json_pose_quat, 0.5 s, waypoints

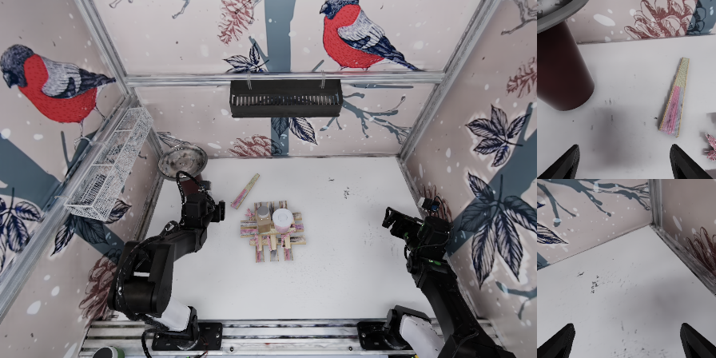R 319 -378 170, 91 -13 -40, -25 -93 -27, 95. L 421 281 105, 86 -2 -51, -6 -100 -5, 80. Camera -116 55 895, 63 1 -77, 0 -100 -1
{"right": {"position": [0.319, -0.378, 0.170], "rotation": [0.045, -0.816, 0.184, -0.546], "gripper": 0.095}, "left": {"position": [0.421, 0.281, 0.105], "rotation": [0.007, -0.869, 0.036, -0.493], "gripper": 0.080}}

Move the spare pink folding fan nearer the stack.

{"right": {"position": [0.329, -0.306, 0.154], "rotation": [0.118, -0.844, -0.044, -0.521]}, "left": {"position": [0.448, 0.247, 0.090], "rotation": [-0.014, -0.913, 0.113, -0.391], "gripper": 0.073}}
